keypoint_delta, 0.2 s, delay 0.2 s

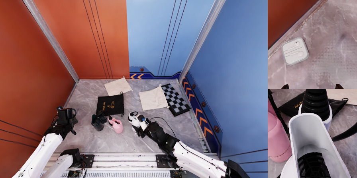R 20 670 258, -65 42 63, 70 2 71, 65. L -475 678 285, -55 68 48, 75 15 65, 52. Camera 793, 0 76 65, 100 1 0

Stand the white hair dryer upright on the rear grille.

R502528496530505527471503469 L475519506454479493487498453
